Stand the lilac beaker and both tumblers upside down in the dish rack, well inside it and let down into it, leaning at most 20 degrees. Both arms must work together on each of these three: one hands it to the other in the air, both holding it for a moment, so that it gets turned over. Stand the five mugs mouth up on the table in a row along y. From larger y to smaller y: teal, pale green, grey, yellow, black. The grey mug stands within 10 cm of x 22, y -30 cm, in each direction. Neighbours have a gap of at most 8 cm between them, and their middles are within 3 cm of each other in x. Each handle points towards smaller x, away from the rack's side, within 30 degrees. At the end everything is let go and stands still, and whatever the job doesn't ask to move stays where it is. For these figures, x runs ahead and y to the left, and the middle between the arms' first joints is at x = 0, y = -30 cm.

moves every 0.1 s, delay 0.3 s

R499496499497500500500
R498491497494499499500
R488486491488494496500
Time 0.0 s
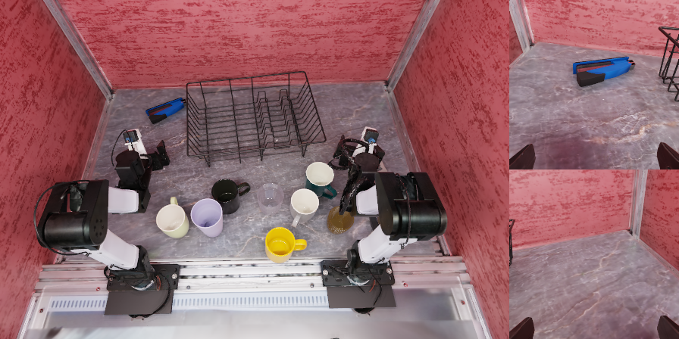C560 R580692387522517596597508477095 L410699389490530595599491514095

R477483487484489493500
R460496478476481489500
R449514469469475485500
R440525460464469480500
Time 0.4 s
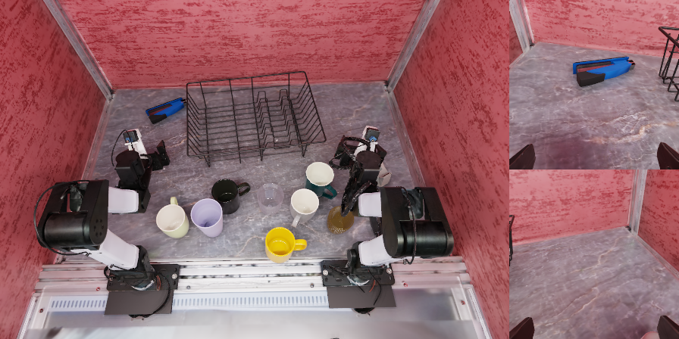C560 R579689385521521595597505478095 L410699389490530595599491514095

R436526454463465477500
R432517452467460474500
R430509450470458474500
R428505449472455473500
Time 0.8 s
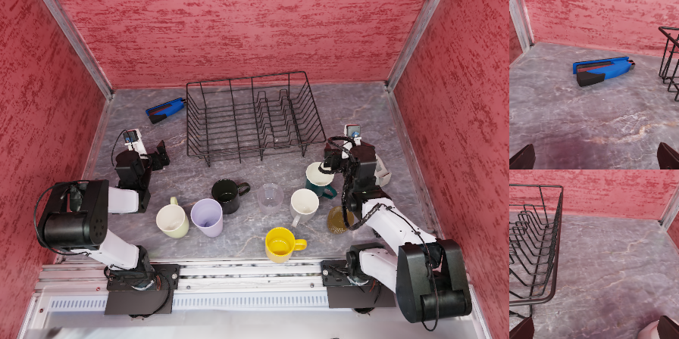C560 R562686377501539592599489504095 L410699389490530595599491514095

R428502448474454473500
R429504448475452473500
R431505447476451473500
R434504446477450473500
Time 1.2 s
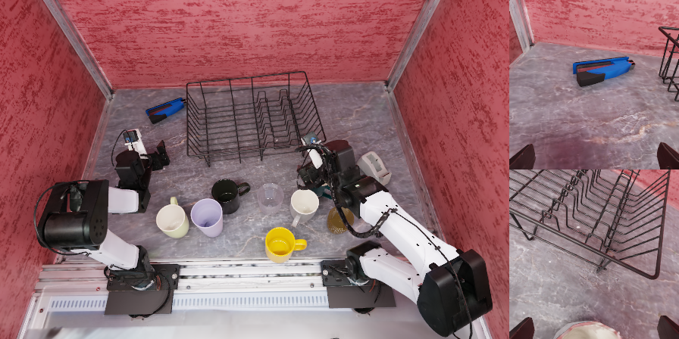C560 R537685365476563573581472551095 L410699389490530595599491514095

R436502445478450473500
R439500445479450474500
R443500446479451475500
R450500449480454477500
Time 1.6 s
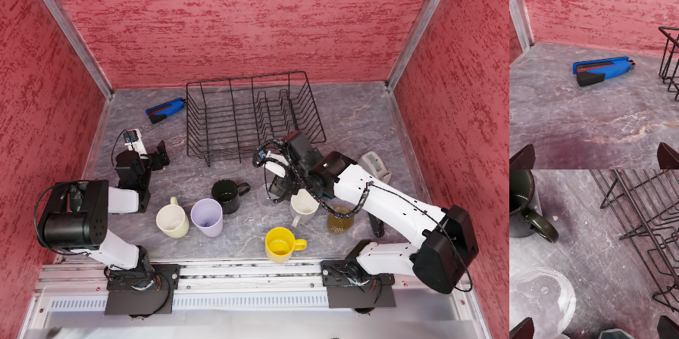C560 R510684351465584542536471589095 L410699389490530595599491514095

R455499451481457477500
R462499457484463481500
R465498463486468484500
R479503472490478488500
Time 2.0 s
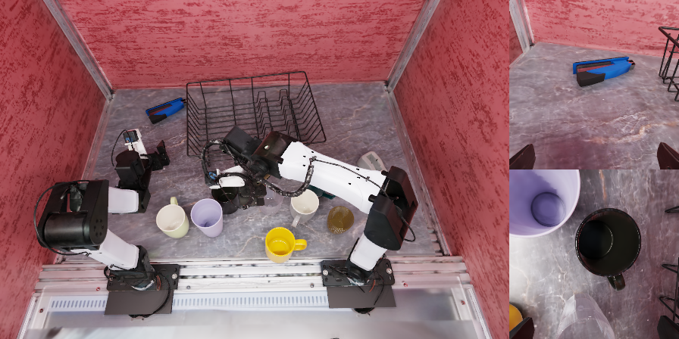C560 R485683339471595512484483597095 L410699389490530595599491514095

R488507480492485491500
R503508483493492492500
R508504487494495494500
R509502488495497495500
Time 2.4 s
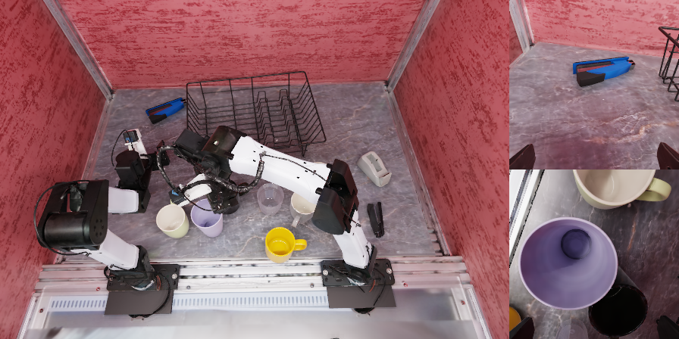C560 R467683332478598499455491589095 L410699389490530595599491514095

R508500489495497496500
R508500489495498496500
R508500489495498496500
R507501491496498496500
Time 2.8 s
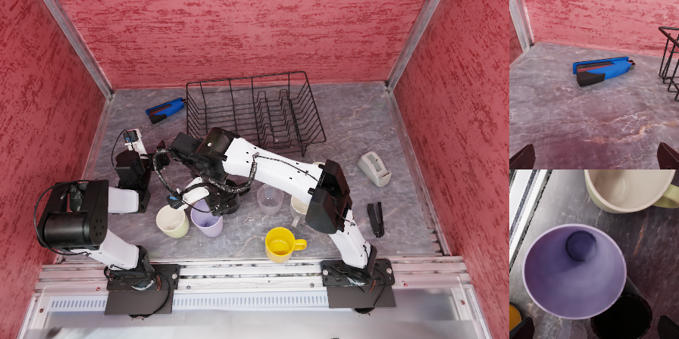C560 R467685331481598497451494587095 L410699389490530595599491514095

R505501493497499497500
R503502496
R502502498
hold
